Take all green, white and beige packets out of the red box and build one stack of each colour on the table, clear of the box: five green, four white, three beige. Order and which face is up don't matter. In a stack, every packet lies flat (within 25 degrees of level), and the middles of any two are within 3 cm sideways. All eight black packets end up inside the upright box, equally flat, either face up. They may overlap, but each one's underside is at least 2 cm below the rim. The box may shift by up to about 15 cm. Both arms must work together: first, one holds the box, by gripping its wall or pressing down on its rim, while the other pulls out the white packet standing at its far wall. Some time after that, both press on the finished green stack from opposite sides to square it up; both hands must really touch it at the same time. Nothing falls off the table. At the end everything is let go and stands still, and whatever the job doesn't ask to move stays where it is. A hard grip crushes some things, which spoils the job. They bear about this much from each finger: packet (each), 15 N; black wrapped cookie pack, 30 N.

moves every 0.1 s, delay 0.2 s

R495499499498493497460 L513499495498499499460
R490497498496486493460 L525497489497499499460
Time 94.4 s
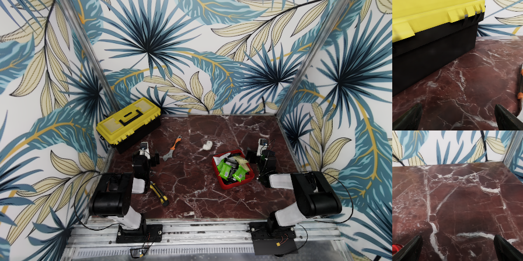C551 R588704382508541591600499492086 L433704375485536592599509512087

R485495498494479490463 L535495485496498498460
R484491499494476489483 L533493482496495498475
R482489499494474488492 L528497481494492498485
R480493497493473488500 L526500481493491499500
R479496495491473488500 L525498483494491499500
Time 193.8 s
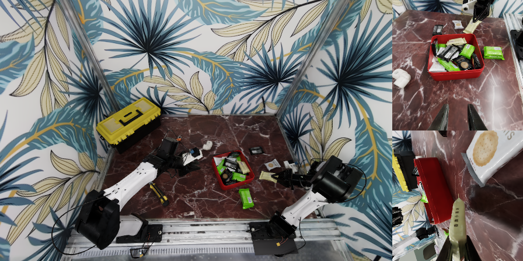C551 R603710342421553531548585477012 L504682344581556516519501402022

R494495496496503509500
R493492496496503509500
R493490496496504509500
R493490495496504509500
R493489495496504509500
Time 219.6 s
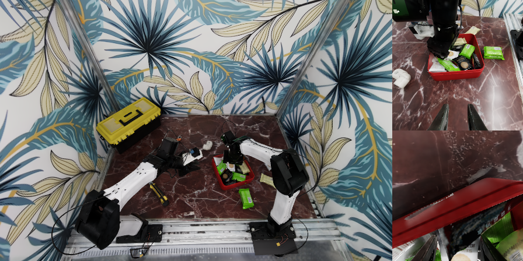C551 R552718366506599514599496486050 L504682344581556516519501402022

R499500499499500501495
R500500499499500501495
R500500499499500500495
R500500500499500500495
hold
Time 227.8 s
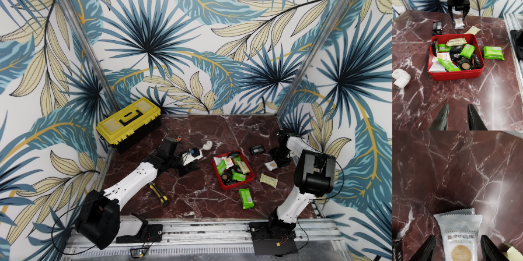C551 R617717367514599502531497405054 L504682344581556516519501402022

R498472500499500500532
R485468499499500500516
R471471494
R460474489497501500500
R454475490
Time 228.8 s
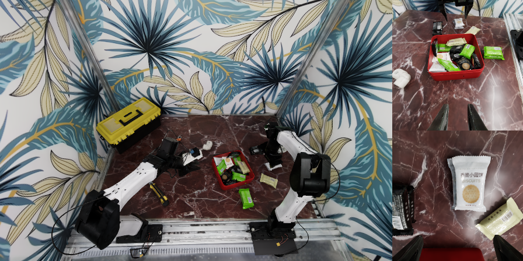C551 R600706365511599496535493407085 L504682344581556516519501402022

R461478492500504498500
R471481493501503498500
R472482492500504498500
R471484490499505498500
R468482491499504498500
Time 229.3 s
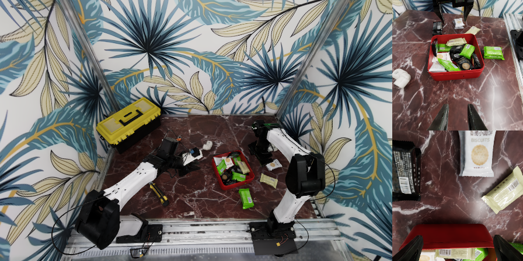C551 R585702364512599495534491407085 L504682344581556516519501402022

R470486491499503498500
R478496490497504498500
R484505490496505498500
R486510491496504498500
R487509493497503499500
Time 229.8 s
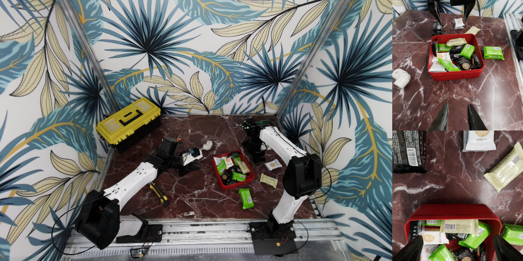C551 R574697362512599495533491406085 L504682344581556516519501402022

R489507493498502499500
R490507494
R490508494
R490510494
R491510494498502499500
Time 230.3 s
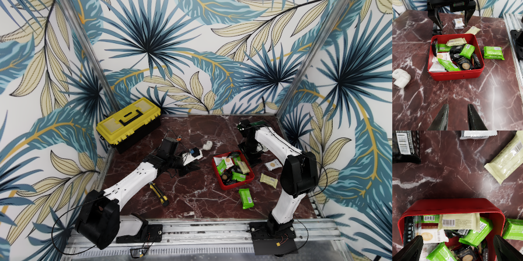C551 R571699361512599492531489406085 L504682344581556516519501402022

R493509495
R495507496
R496506496
R497505496
R497505496
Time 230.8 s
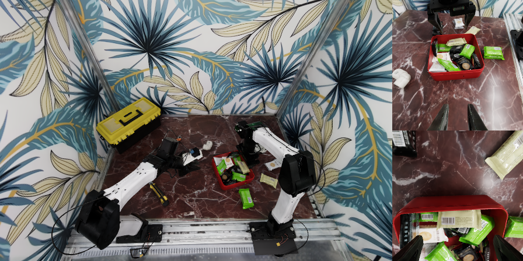C551 R569700361512599491530488405085 L504682344581556516519501402022

R497504496
R498504497
R499502498
hold
hold
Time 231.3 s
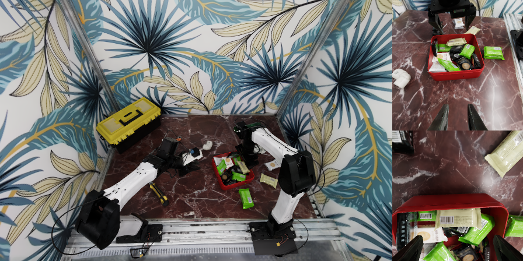C551 R568701360513599491530487405085 L504682344581556516519501402022

hold
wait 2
R501504500
R500507500
R500508500
R500507501
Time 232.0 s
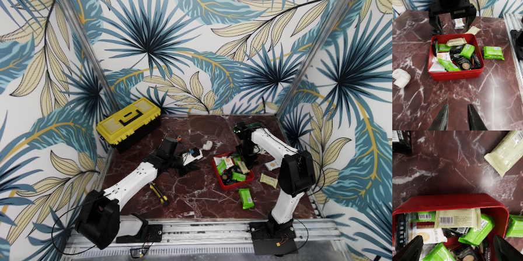C551 R568702359513599490529487405085 L504682344581556516519501402022

R500507502500499500500
R500507502
R499508502
R499508501
R499507502
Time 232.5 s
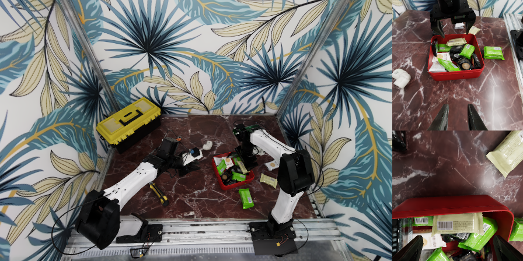C551 R568705359513599489529486405085 L504682344581556516519501402022

R499507502
R499508502
R499508501
R499508501
R500508501
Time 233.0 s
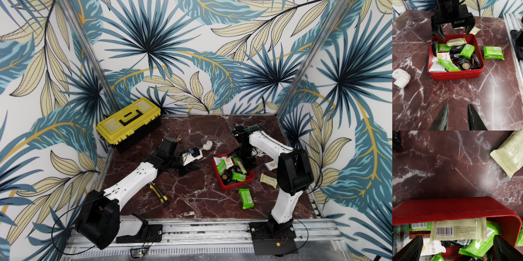C551 R567708359513599489530486406085 L504682344581556516519501402022

R500507501
R500508501
R500508501
R500507501
R500508501
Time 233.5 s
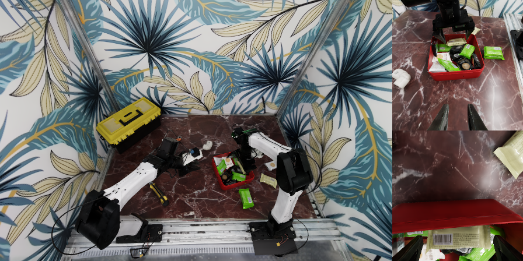C551 R567711359513599489530486406085 L504682344581556516519501402022

R500508502
R500506502
R500504502
R500502502
hold
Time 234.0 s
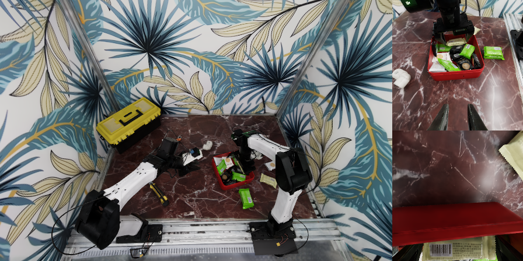C551 R567714358513599489530486406085 L504682344581556516519501402022

hold
R500500500499500500495
R500500500499500500495
R501500500499500500495
R500499500500500500495
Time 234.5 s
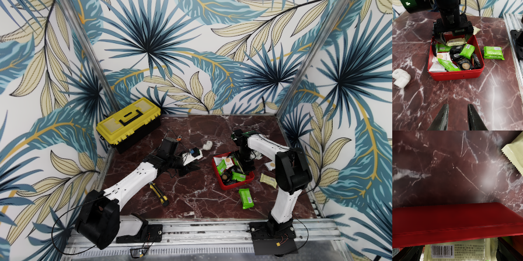C551 R567715359513599490530486406082 L504682344581556516519501402022

R500498501500500501495
R500498500500500501495
R500498500500500500495
R500498500500500500495
R500498500500500500495
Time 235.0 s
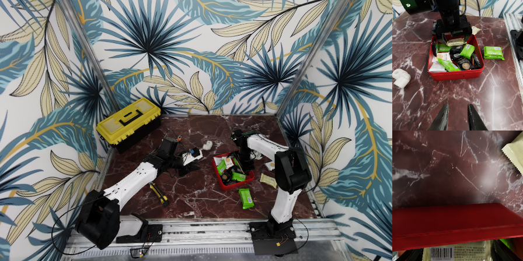C551 R567715359513599489530486406073 L504682344581556516519501402022

hold
hold
hold
hold
hold
hold
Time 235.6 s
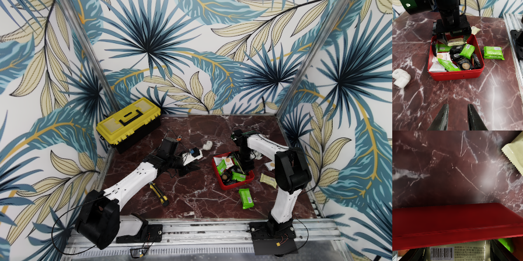C551 R567715359513598489530485406069 L504682344581556516519501402022

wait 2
R498491499500500501495
R495482498500500501508
R495460498
R496442497
R505442492503493499500
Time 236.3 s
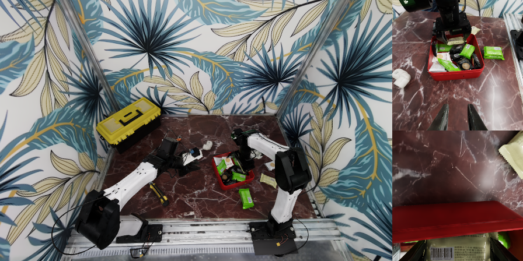C551 R567713359513598488530485406069 L504682344581556516519501402022

R514452485504487497500
R529475475504481494500
R539491474504478492500
R535501480503482493500
R536502490507482494500
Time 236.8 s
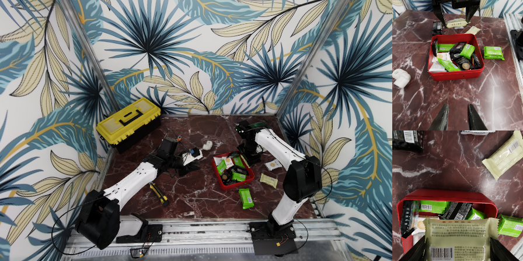C551 R569695356514599496541490409069 L504682344581556516519501402022

R537502495510480494500
R532502496509482495500
R533500497511481494500
R535501498512478494500
R530504497510482495500
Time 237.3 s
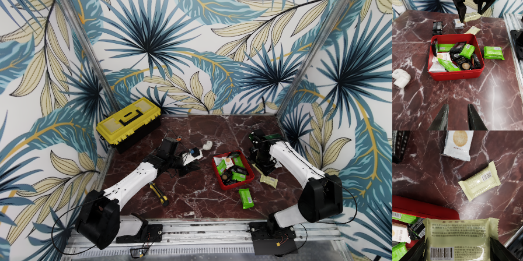C551 R583695347519598502558491419069 L504682344581556516519501402022

R530505499511480494500
R529509501512477494500
R530519500512475493500
R526522502513473493500
R515525510513473494500
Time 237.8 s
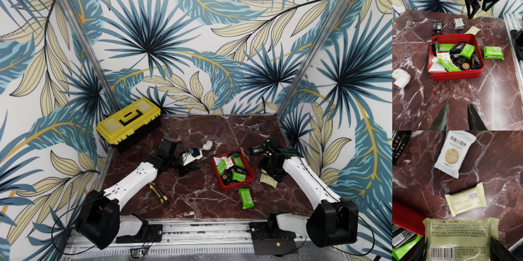C551 R594697341520597514573495431069 L504682344581556516519501402022

R508524515513475495500
R503519519513479496500
R502513520513483497500
R502509520512489498500
R501507518510493499500
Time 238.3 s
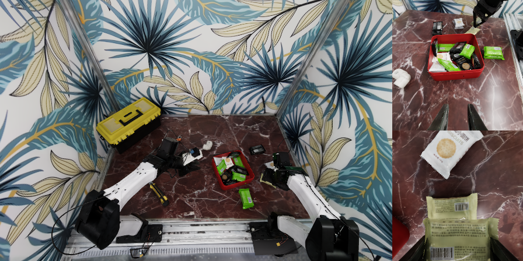C551 R602710336520595525589493454069 L504682344581556516519501402022

R500507516509495499500
R500507514508497499500
R501509512507498500500
R501509511506498500500
R500508511506499500500
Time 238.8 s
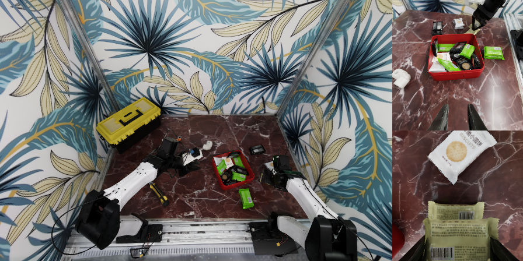C551 R602713338519593531592494461069 L504682344581556516519501402022

R500505511506499500500
R500502511506499500500
R500501510506499500500
R500501509505499500500
R500501508505499500500
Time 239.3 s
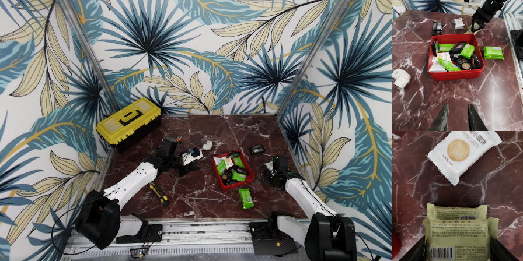C551 R602715339519593532592494462069 L504682344581556516519501402022

R500501508505500500500
R500501507504500501500
R500499506504500501500
R500499505
R501499502
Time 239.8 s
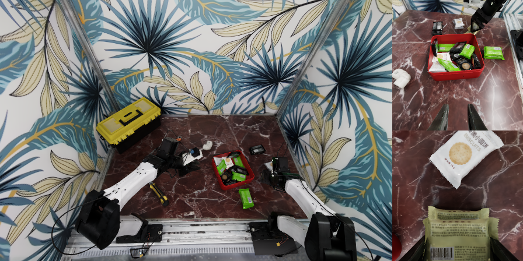C551 R602716340519592535593495462069 L504682344581556516519501402022

hold
hold
hold
hold
R500502499499500499500
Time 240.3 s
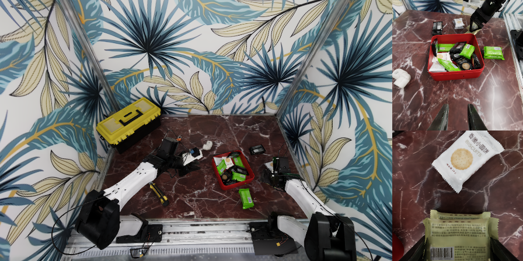C551 R602716341518591537593497462069 L504682344581556516519501402022

R500504499499499498500
R500505498499499497500
R500507498498499496500
R501505499498500496500
R501503500499500497500
R501501500500500497514
R501501500500500497513
R501500500499500498507
